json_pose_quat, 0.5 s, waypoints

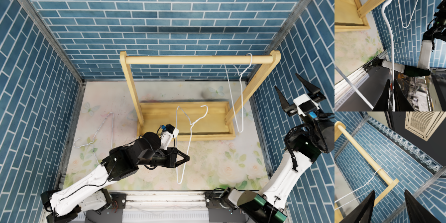R 329 -385 570, 81 53 24, 24 -68 70, 59. L 139 -72 371, 4 -90 -43, -23 -43 87, 9. Camera 0 0 1038, 44 -1 -90, -1 -100 1
{"right": {"position": [0.329, -0.385, 0.570], "rotation": [0.088, 0.477, 0.393, 0.781], "gripper": 0.059}, "left": {"position": [0.139, -0.072, 0.371], "rotation": [0.527, 0.842, -0.088, 0.077], "gripper": 0.009}}

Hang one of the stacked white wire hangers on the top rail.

{"right": {"rotation": [0.088, 0.477, 0.394, 0.781], "gripper": 0.057}, "left": {"position": [0.182, -0.139, 0.424], "rotation": [0.610, 0.769, -0.091, 0.170], "gripper": 0.000}}
